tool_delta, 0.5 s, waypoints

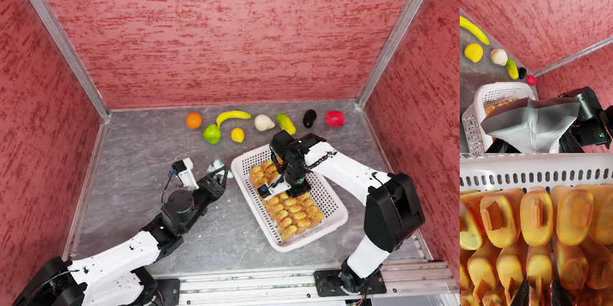R 180 797 382, 0 100 -1, -39 1 92, 18. L -38 666 382, 52 8 85, 44 -88 -19, 41. Camera 890, -1 83 56, 100 2 0

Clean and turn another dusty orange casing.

R499495468498500500482 L500500500500500500489
